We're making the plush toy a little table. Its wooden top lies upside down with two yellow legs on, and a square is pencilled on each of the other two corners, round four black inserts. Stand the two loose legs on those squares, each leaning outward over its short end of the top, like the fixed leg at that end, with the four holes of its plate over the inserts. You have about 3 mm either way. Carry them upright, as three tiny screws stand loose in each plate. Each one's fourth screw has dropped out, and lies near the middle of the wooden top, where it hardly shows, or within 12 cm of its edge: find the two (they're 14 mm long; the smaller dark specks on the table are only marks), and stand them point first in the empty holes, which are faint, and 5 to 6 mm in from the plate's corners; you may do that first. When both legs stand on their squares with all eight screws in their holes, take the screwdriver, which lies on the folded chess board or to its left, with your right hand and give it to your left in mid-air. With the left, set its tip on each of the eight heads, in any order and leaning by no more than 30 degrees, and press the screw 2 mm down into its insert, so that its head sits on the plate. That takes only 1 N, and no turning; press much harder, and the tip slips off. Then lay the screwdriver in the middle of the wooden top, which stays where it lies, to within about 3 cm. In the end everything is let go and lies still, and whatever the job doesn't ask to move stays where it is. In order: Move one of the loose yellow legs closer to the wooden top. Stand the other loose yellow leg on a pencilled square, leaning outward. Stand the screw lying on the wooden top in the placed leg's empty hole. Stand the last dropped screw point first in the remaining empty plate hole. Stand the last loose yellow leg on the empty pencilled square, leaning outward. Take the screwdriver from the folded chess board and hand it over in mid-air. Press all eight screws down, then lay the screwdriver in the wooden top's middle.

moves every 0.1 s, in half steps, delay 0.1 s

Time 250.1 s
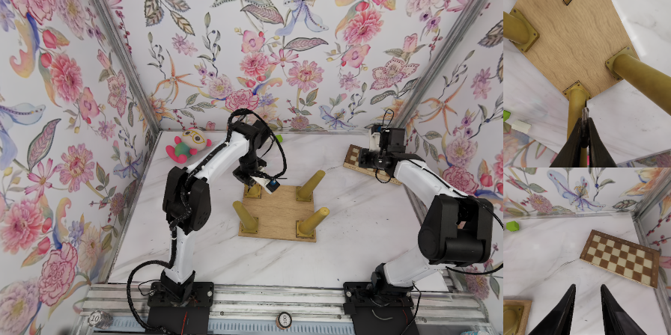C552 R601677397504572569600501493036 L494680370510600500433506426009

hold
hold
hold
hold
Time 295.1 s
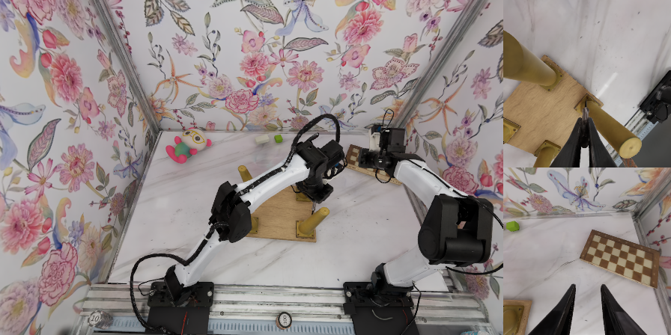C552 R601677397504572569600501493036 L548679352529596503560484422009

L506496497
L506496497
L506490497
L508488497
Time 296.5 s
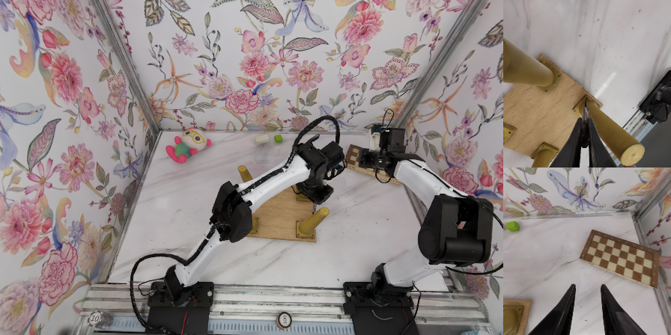C552 R601677397504572569600501493036 L549680351530595502560483422009

L500492498
L498496498
L498496498
L498496498
L498496498
L498496498
L498496498
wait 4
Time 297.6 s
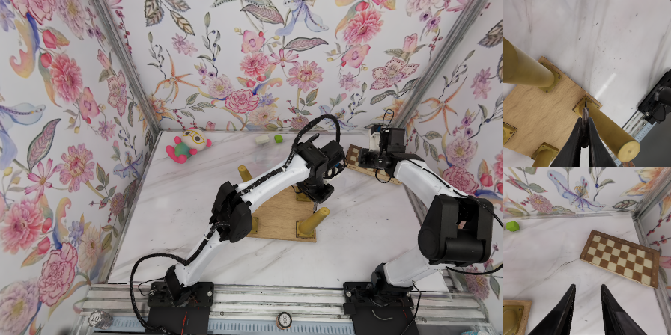C552 R601677397504572569600501493036 L549679352531595502560482422009

hold
L498504500
L498504500
L498504500
L498506498
L498508496498500502492
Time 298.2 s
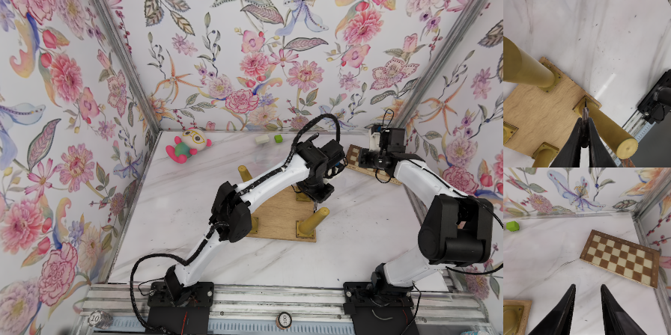C552 R601677397504572569600501493036 L549679352531595503560482422009

L498508496
L502504500
L502502502
L504502502
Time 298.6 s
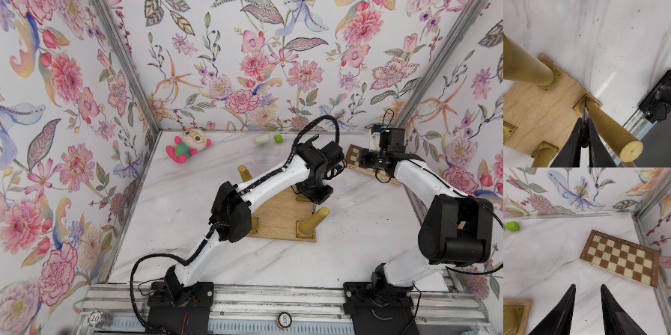C552 R601677397504572569600501493036 L549680351529596502561483422009

L504502502498500500492
L504502500
L506500503
L506504501
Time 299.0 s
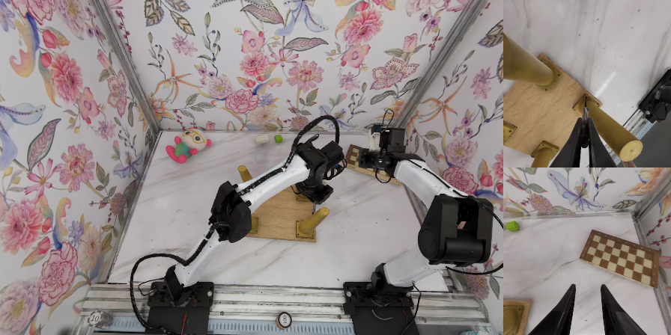C552 R601677397504572569600501493036 L548680351529596501561482422009

L506504501
L506506501
L504506502
L504510502
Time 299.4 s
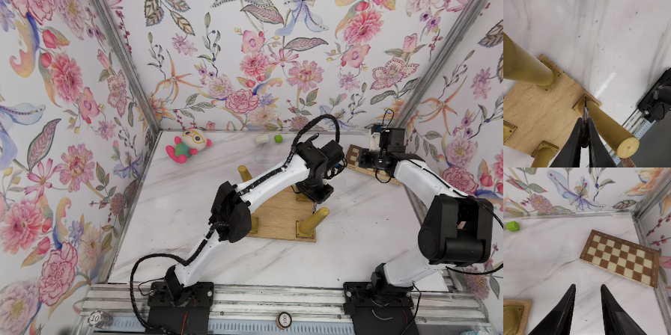C552 R601677397504572569600501493036 L549679351531595502560482422009

L502516500
L500518500
L498516500
L498512500
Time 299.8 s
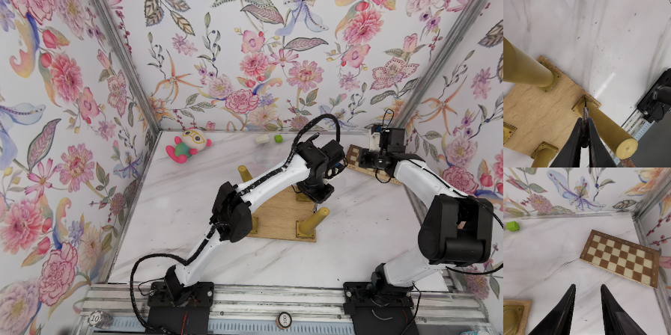C552 R601677397504572569600501493036 L549679351531595501560482422009

L498506500
L498504500
L498504500
L498504500
L498504500
L498504500
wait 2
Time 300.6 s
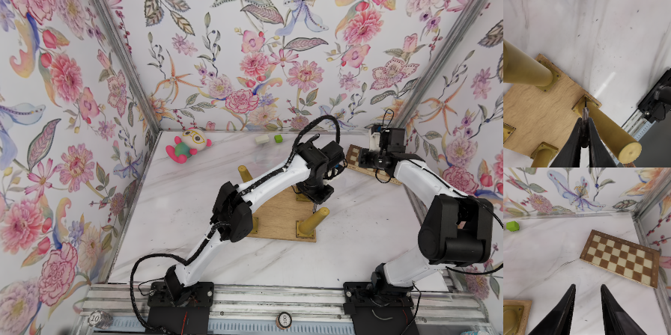C552 R601677397504572569600501493036 L549680351530596501560482422009

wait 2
L502502500
L502504500
L502506500
L504504502
L500500500500500500492
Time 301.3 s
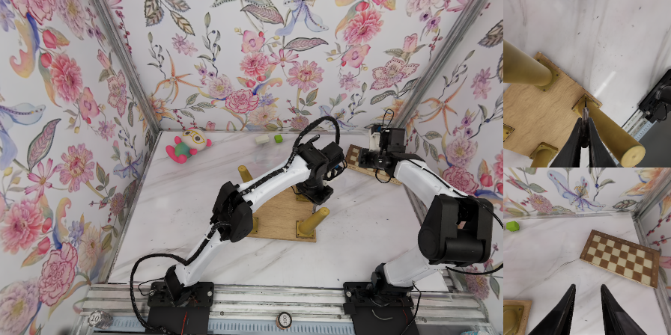C552 R601677397504572569600501493036 L549682351529596500560482422009

L500500500
hold
hold
L500502500
hold
L500504500
L500500500
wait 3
L498486500502500498492
L498472500502500496492
L498464502505500494492
L500458504505500492492
L503454510507498491492
L508450519509498489492
L509448529517490488492
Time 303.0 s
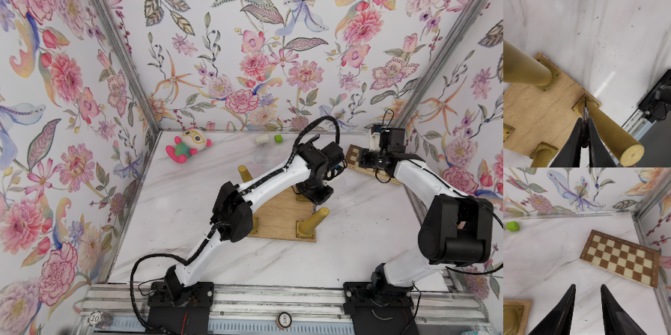C552 R601677397504572569600501493036 L549680351530595501560482422009

L508454537523482488492
L496462540529472491492
L490452541537464488492
L484430539546460481492
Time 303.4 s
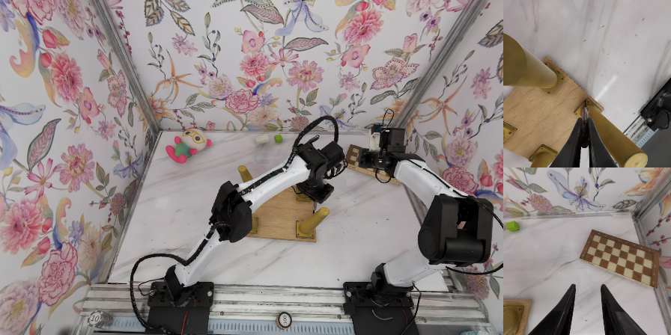C552 R601677397504572569600501493036 L549682354529595507566485426009

L484414539555456475492
L482414536557458472492
L478422538557456472492
L472434539555456471492
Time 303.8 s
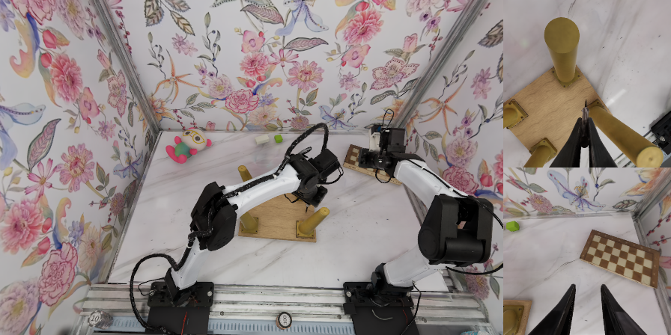C552 R601677397504572569600501493036 L543679354529592528577496436009

L468438541555456471492
L466442541555456470492
L466440539558458466492
L468444541560458464492
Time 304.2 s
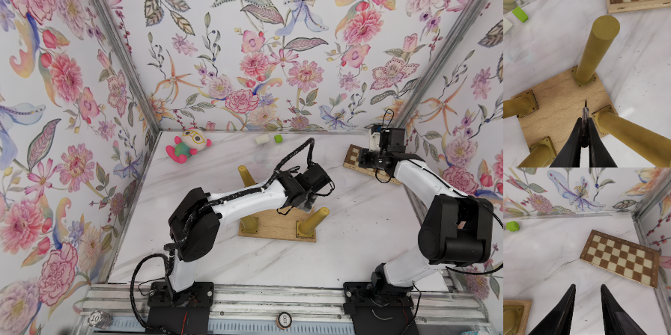C552 R601677397504572569600501493036 L534681355526581552588503452009

L470448541560458462492
L474458542558460464492
L472466539554460465492
L474470534549464469492
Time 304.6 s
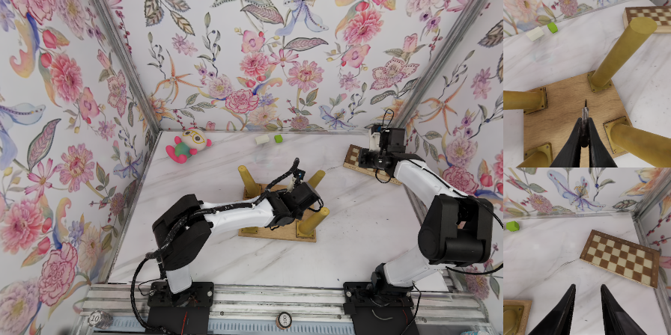C552 R601677397504572569600501493036 L528686357523569569593505464009

L477468530543470472492
L481466526533476477492
L480470522526480483492
L480476518521482488492
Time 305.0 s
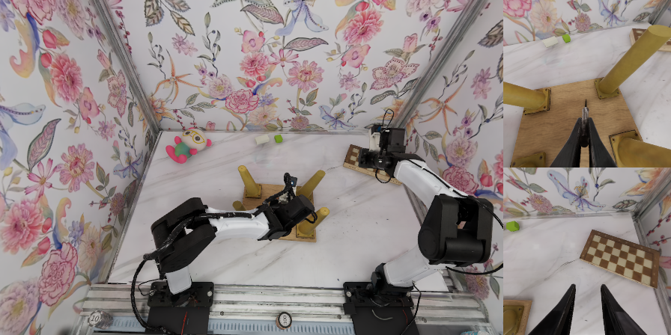C552 R601677397504572569600501493036 L525689358521556580596502474009

L480480516519484490492
L483480512517486494492
L485484511515486495492
L485488509512488497492
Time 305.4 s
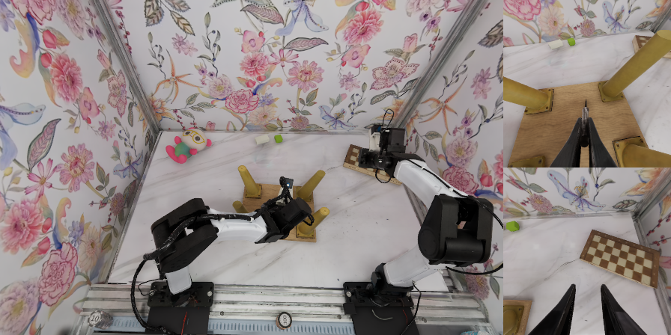C552 R601677397504572569600501493036 L524689359519552583597500477009

L485492509510488499492
L483496508510490499492
L483498506508490501492
L485496507508490501492
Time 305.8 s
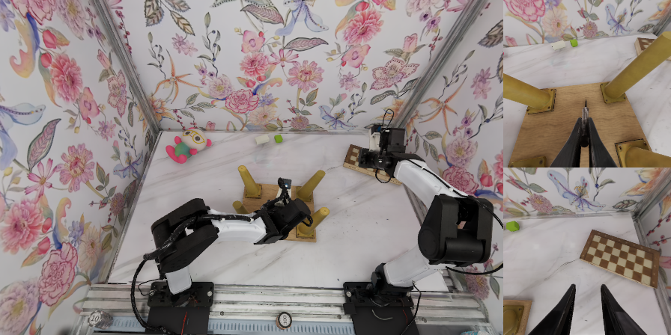C552 R601677397504572569600501493036 L523690360518550584598499479009

L487496505506492503492
L487496507506492503492
L487496507506492503492
L487496507506492503492
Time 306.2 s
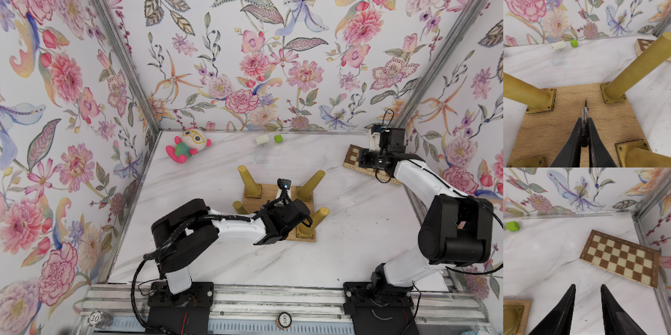C552 R601677397504572569600501493036 L522690360518550585598499480009

L489496505506494503492
L492494503504494502492
L498494502
L500494502
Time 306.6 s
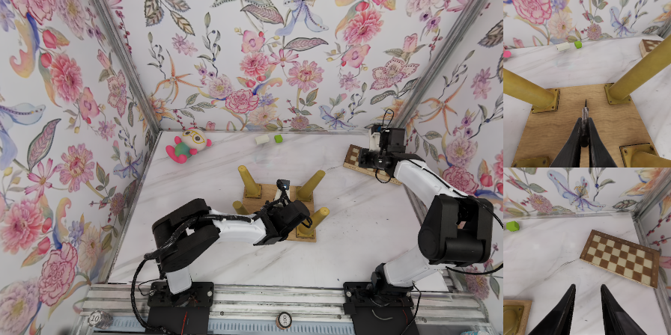C552 R601677397504572569600501493036 L521690360514549586599501483009

L504494502
L506494503
L506494501
L506494501
L506494501
L506494503
L506494503
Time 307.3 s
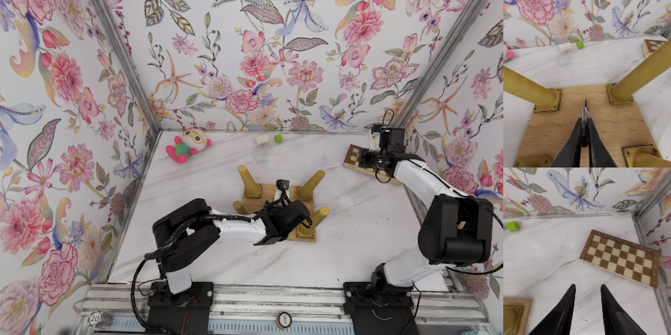C552 R601677397504572569600501493036 L520690360513548586599502484009

L504496500
hold
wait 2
L503512492503500494509
L502524484505498490500
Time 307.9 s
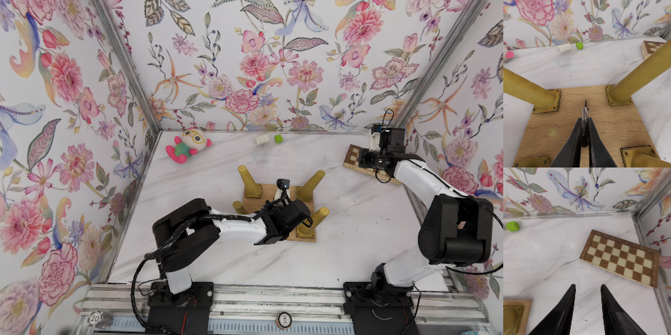C552 R601677397504572569600501493036 L521689361514548587599501484010

L501542474505498490500
L493556467503498494500
L491564469
L491574467496504502500
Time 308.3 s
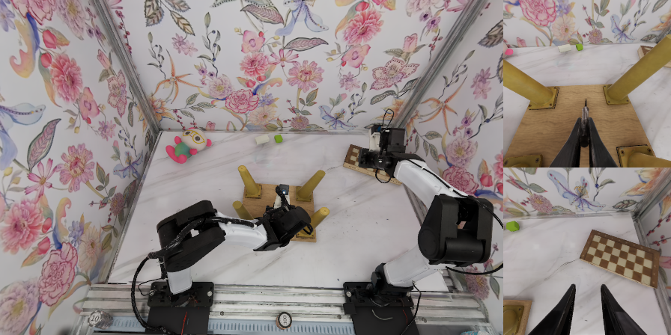C552 R601677397504572569600501493036 L522692358514543589599497486010

L489574471491506505500
L487574474489506509500
L488564479489506509509
L488556483489506507500
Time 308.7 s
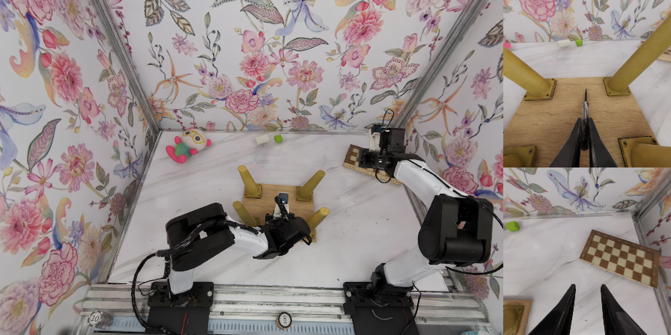C552 R601677397504572569600501493036 L522699354514543589599497485010

L488550483491506507500
L488546485491506507500
L488544485493504507500
L485544486493504507500
